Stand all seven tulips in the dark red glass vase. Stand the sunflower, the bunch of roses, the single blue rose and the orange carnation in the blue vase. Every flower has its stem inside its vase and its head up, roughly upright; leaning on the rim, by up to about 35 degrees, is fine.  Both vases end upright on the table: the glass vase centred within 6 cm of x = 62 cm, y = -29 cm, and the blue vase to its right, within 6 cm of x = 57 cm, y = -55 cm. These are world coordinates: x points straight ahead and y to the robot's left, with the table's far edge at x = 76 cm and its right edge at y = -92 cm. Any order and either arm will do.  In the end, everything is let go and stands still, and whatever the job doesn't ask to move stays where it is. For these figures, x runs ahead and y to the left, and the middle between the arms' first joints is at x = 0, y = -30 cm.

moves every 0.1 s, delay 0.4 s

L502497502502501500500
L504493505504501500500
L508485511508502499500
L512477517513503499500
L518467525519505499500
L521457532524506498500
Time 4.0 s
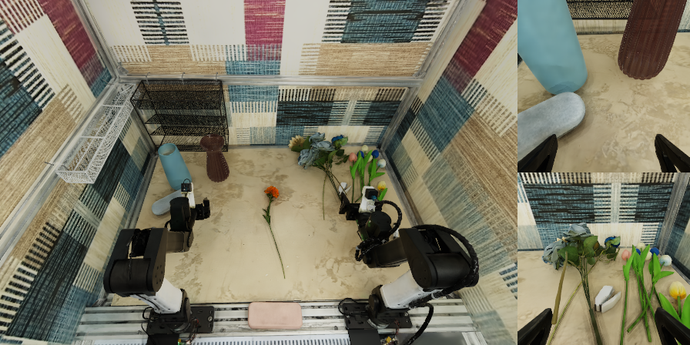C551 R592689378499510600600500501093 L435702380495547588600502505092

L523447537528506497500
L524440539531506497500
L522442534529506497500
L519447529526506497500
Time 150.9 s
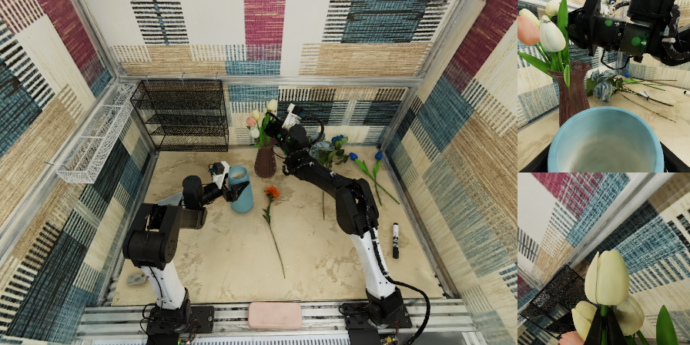C551 R508643439456477587558566548005 L485673388582501558558498418077

R501503501
R501503501
R501503501
R500503500
R500503500
R500502500
R500502500
R500502500
R500502500
R500502500
R500502500
hold
hold
R500502500500500499514
R500502500500500499507
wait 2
R499498499
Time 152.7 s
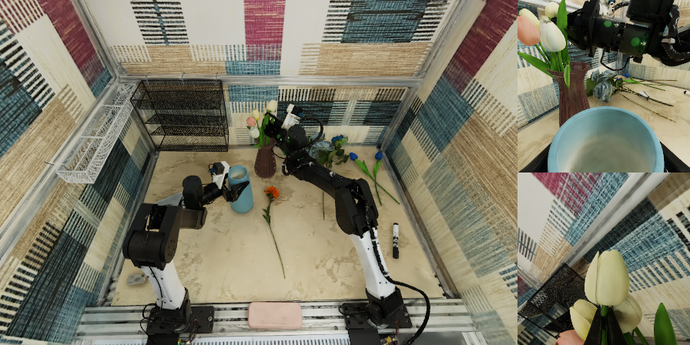C551 R508644440456478587559566547006 L485673388582501558558498418077

R499498499
R499498499
R499498499501499501522
R499498499501499501522
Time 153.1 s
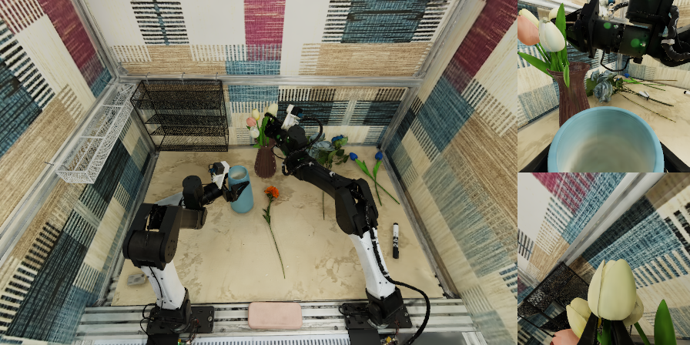C551 R508645440456479587560565546012 L485673388582501558558498418077

R500499500501500501513
hold
hold
hold
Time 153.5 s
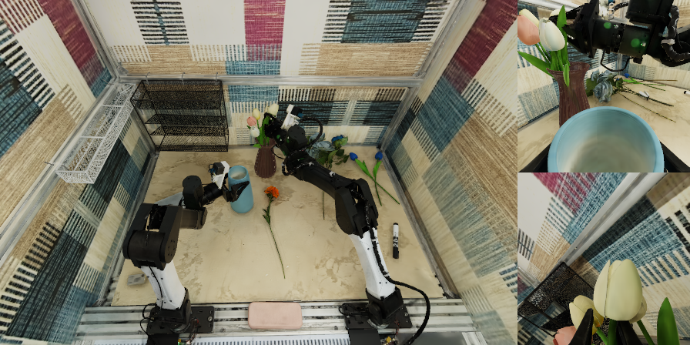C551 R508645440456478587560565547027 L485673388582501558558498418077

R504498497
R507497494
R514494487
R522480481
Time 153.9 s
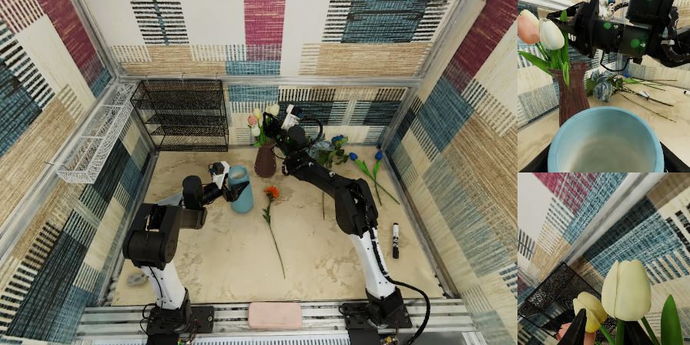C551 R508645440456478587560565547033 L485673388582501558558498418077

R536468475502500501500
R545466473502500500500
R558464475501499497500
R566464477501499495500
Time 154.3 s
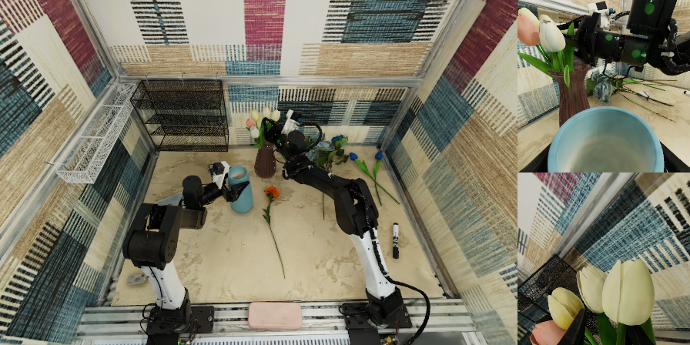C551 R509651438456481588561566545033 L485673388582501558558498418077

R570467483500496490505
R570474487498494485505
R570487494494492479506
R571502498489491474500
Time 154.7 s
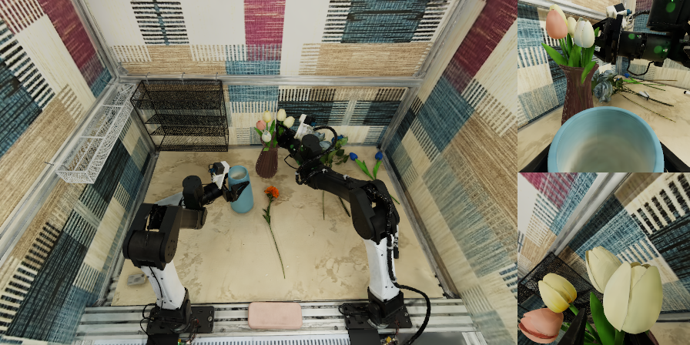C551 R523652432456488589564565541033 L485673388582501558558498418077

R570513500486490471505
R569513500486489471500
R566514497487488471500
R565526496486488471500
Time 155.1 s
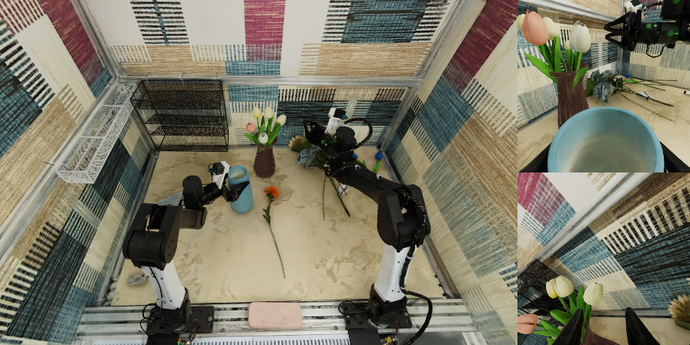C551 R550649432455498589573558537040 L485673388582501558558498418077

R563544493484488472500
R563554490483489473500
R563556486485490474500
R562551484488490475500
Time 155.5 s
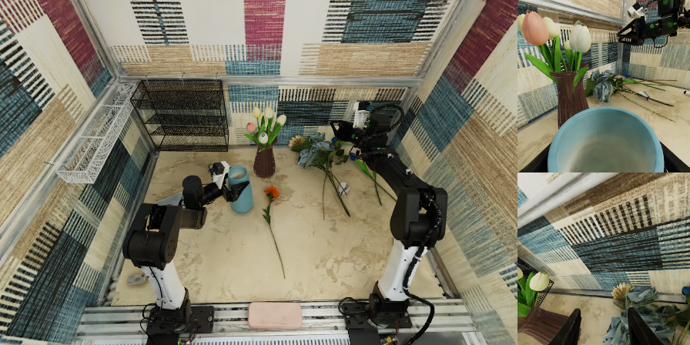C551 R577652436456521587585539534043 L485673388582501558558498418077

R556547486489490477500
R551544490490490479500
R541540494491491481500
R535538496491493483500
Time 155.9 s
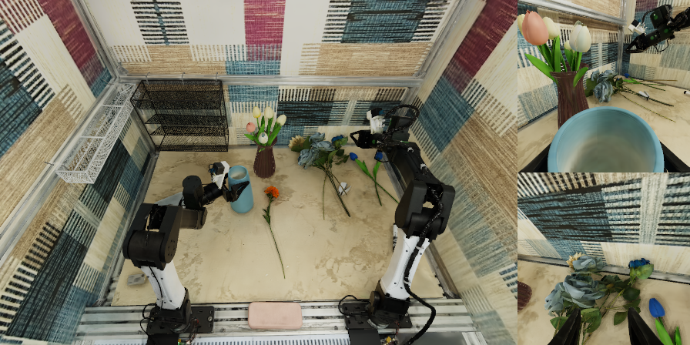C551 R602669436461547580592521533043 L485673388582501558558498418077

R524531497491494487500
R518523500492496490500
R510514500494497493500
R505507499495498495500
